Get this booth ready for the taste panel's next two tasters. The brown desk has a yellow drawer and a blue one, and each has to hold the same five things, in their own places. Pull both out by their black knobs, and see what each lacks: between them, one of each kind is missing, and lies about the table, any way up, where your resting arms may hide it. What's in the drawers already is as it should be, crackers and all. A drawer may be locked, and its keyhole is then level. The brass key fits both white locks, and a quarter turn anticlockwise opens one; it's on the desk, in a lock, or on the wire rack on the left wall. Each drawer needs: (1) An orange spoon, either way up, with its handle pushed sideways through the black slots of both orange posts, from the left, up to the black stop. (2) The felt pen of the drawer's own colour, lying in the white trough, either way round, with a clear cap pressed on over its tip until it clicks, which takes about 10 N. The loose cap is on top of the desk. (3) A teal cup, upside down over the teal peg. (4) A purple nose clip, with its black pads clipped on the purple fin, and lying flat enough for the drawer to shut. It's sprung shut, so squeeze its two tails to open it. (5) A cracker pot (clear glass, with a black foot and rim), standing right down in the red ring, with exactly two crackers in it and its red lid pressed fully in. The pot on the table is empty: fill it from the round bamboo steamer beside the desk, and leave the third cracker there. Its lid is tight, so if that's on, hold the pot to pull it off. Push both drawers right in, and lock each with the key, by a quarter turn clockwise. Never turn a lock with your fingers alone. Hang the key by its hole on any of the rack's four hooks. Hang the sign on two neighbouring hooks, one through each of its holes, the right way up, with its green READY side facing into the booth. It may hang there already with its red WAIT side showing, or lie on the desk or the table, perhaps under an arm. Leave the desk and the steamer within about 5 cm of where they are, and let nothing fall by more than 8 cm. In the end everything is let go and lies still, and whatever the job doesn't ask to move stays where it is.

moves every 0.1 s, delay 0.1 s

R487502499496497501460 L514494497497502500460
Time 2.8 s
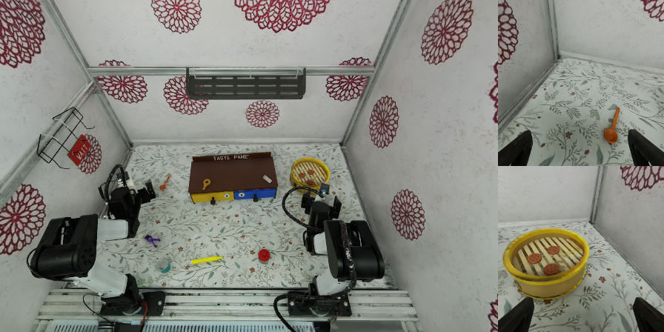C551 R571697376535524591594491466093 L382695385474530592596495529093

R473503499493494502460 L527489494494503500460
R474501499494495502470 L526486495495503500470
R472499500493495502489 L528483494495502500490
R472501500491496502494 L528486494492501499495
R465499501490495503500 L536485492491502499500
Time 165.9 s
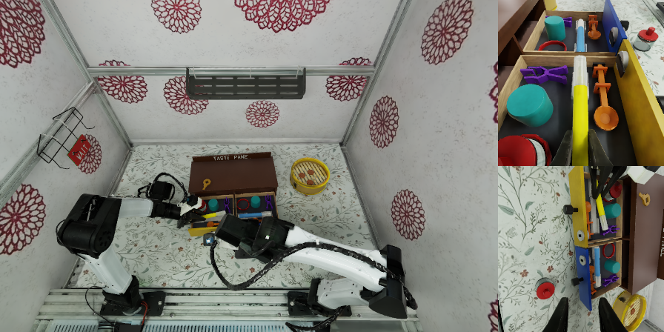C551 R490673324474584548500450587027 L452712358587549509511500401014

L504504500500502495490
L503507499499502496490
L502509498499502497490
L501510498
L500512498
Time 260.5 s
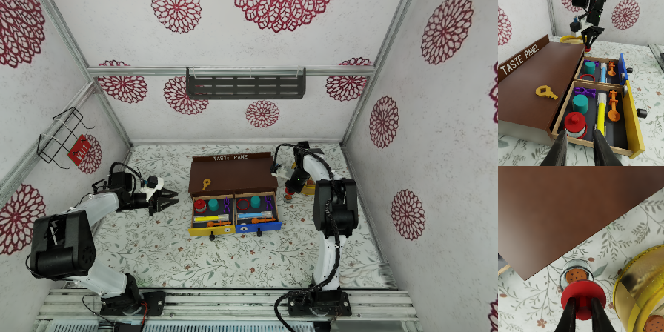C551 R540708389482598513548497588014 L430685364591528529530500405026

R498520494496500499490
R499518498496500499490
R498516500497500499490
R496516500497500499490
R495515499
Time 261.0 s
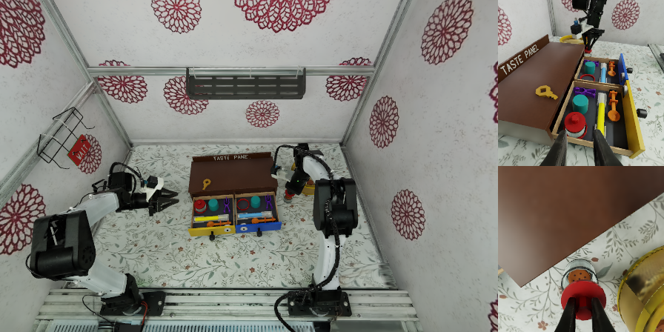C551 R540710388483598512548498588014 L430685364591528529530500405026

R494514498
R495515498
R497516498
R499519497497501499490
R499522496497501499490
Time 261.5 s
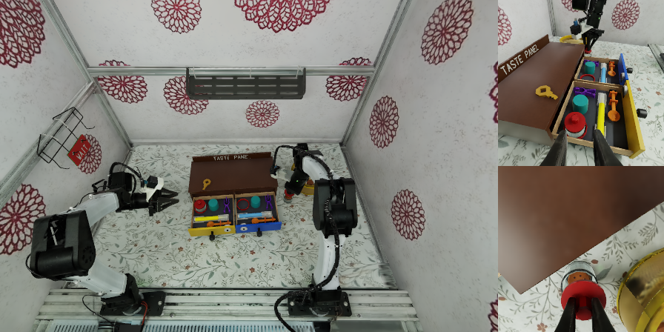C551 R540710389482598512548498588014 L430685364591528529530500405026

R499523495496501499490
R499525494496501499490
R499525494496501499490
R499524494496501499490
R499521495496501499490
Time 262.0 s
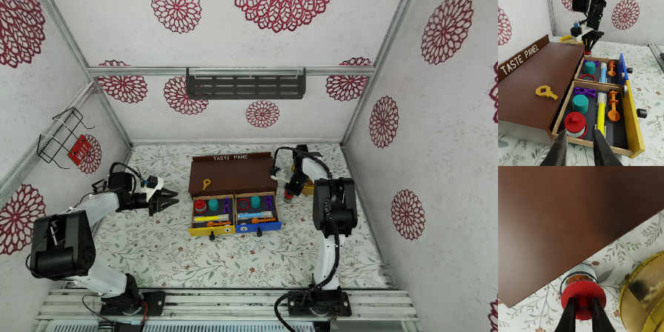C551 R540712389482598512548497588014 L430685364591528529530500405026

R499519496497501499490
R499518495497501499490
R499519495496501499490
R499517495496501499490
R499517495496501499490
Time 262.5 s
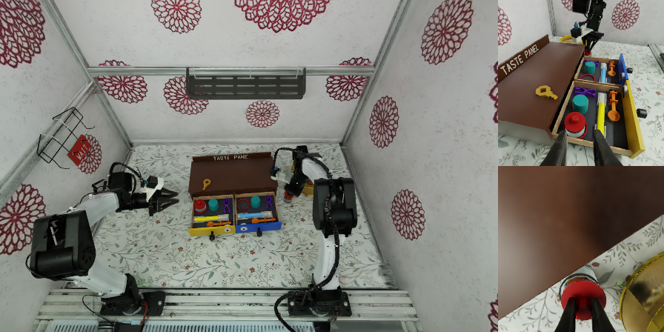C551 R540713389483598513548497588014 L430685364591528529530500405026

R499517495496500499490
R499516495496500499490
R499516494496500499490
R499516494496500499490
R499516494496499499490
R499516494496499499490
R499516495496499499490
R499516494496499499490
R500507494496499499490
R500498494496499499490
R502489494496499499490
R504480495497499499490
R504480497
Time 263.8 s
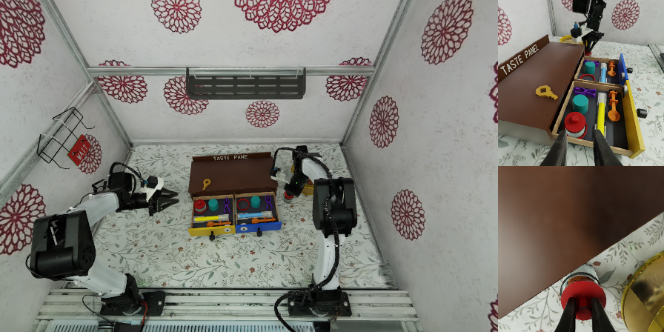C551 R540713388483598511549499587014 L430685364591528529530500405026

R503482500
R502486501
R502487502
R501487503
R501488504
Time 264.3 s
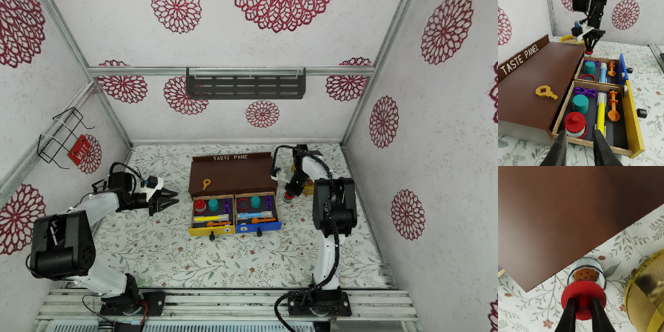C551 R540711387483598508549501587014 L430685364591528529530500405026

R501490503
R501493502
R501494501
R501495501
R501495501
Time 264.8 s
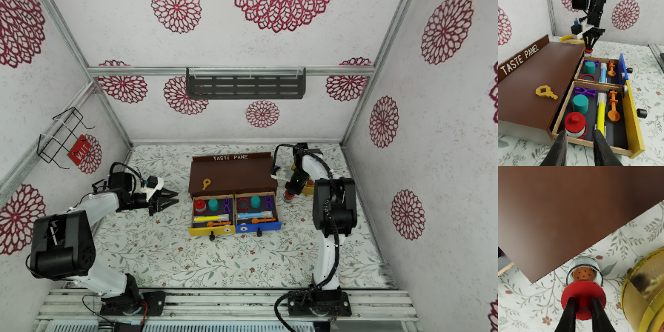C551 R540710387483598508548501588014 L430685364591528529530500405026

R501496501
R500497501
hold
hold
hold
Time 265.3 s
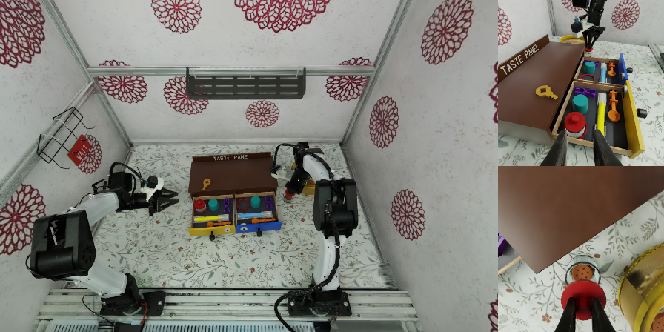C551 R540708387483598510548499588014 L430685364591528529530500405026

R497504501
R494506503
R494509502
R496511502
R496513502
R496515501
R496517500
R496518498
R496520497496501500490
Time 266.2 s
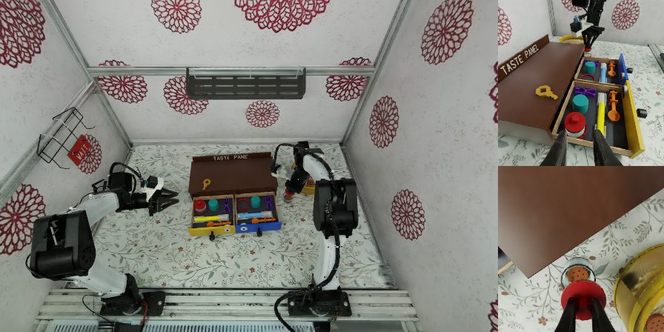C551 R540708389483598512548497588014 L430685364591528529530500405026

R496522495496501500490
R497522493496501500490
R497523490495500500490
R498520493495500500490
R500517498496500500490
